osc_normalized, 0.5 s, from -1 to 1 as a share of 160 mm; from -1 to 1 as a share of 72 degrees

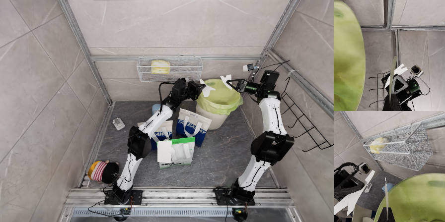R 504 -286 408, 56 82 -10, 70 -54 -47, 1. L 497 -144 388, 51 -86 4, -1 4 100, 0. Camera -122 62 887, 65 1 -76, 0 -100 -1

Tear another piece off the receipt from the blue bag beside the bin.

[-0.004, 0.006, -0.002, 0.001, 0.001, 0.000, 1.00, 0.007, 0.001, -0.003, 0.000, 0.000, 0.000, 1.00]
